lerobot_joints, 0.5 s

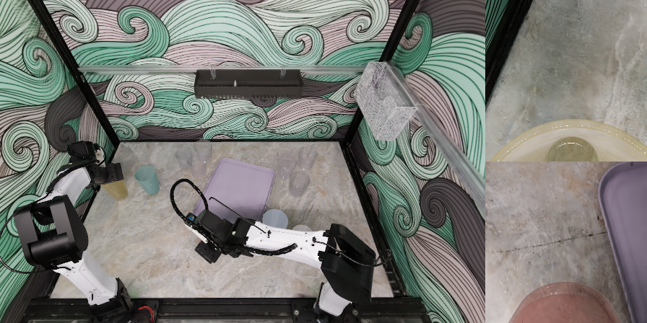R joints 65 94 64 -28 4 6, 181 61 107, 29 45 -84, 85 -53 1, 63. L joints 21 103 77 -29 1 0, 435 461 125, 54 19 -82, 34 -94 1, 82. Camera -129 -58 877, 65 0 -76, 0 -100 -1
{"right_j1.pos": 65.2, "right_j2.pos": 94.0, "right_j3.pos": 64.1, "right_j4.pos": -28.3, "right_j5.pos": 3.8, "right_j6.pos": 5.8, "right_grip.pos": 65, "left_j1.pos": 20.8, "left_j2.pos": 102.5, "left_j3.pos": 76.8, "left_j4.pos": -29.5, "left_j5.pos": 0.5, "left_j6.pos": -0.5, "left_grip.pos": 85}

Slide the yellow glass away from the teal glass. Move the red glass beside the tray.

{"right_j1.pos": 66.0, "right_j2.pos": 101.3, "right_j3.pos": 64.8, "right_j4.pos": -18.2, "right_j5.pos": 0.4, "right_j6.pos": 1.0, "right_grip.pos": 59, "left_j1.pos": 21.3, "left_j2.pos": 101.0, "left_j3.pos": 75.1, "left_j4.pos": -28.4, "left_j5.pos": 0.0, "left_j6.pos": -0.1, "left_grip.pos": 70}
